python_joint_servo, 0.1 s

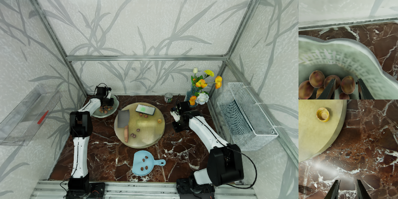R joints 9 83 62 -51 -4 -10, 305 -242 135, 30 12 -95, 35 -94 -1, 31. L joints -2 144 120 -28 4 5, 626 259 46, 60 -11 -79, -18 -98 1, 36. Camera -112 -62 888, 67 -1 -75, -3 -100 -2
right.servo_j([0.165, 1.441, 1.089, -0.898, -0.063, -0.180])
right.gripper.move(0.031)
left.servo_j([-0.036, 2.519, 2.093, -0.483, 0.065, 0.093])
left.gripper.move(0.036)

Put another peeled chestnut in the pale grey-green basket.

right.gripper.move(0.030)
left.servo_j([-0.040, 2.473, 2.175, -0.608, 0.064, 0.090])
left.gripper.move(0.035)
